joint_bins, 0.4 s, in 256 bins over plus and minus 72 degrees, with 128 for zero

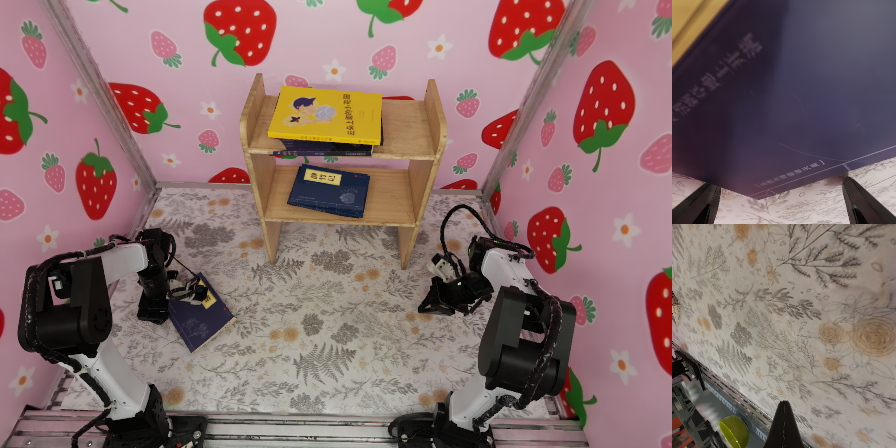R joints -15 95 62 -69 -35 -18, 257 -278 101, 0 59 -81, -2 -81 -59, 0. L joints 10 104 59 -45 -13 94, 293 390 16, -3 21 -98, -99 -10 0, 87. Camera -120 -62 872, 64 0 -77, 1 -100 1

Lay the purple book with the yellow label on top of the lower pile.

128 128 128 128 128 128 0 119 128 128 127 128 121 233
